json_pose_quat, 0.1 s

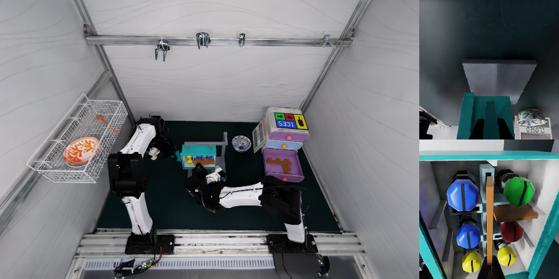R 306 104 160, 97 12 -21, -21 -1 -98, 3. L 364 227 144, -2 -42 -91, 100 0 -2, 10. Camera -125 64 865, 64 -2 -76, -1 -100 1
{"right": {"position": [0.306, 0.104, 0.160], "rotation": [0.474, -0.577, 0.519, -0.415], "gripper": 0.003}, "left": {"position": [0.364, 0.227, 0.144], "rotation": [0.146, 0.688, 0.693, -0.159], "gripper": 0.010}}

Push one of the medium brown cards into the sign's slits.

{"right": {"position": [0.309, 0.105, 0.159], "rotation": [0.475, -0.587, 0.516, -0.404], "gripper": 0.000}, "left": {"position": [0.365, 0.227, 0.144], "gripper": 0.000}}
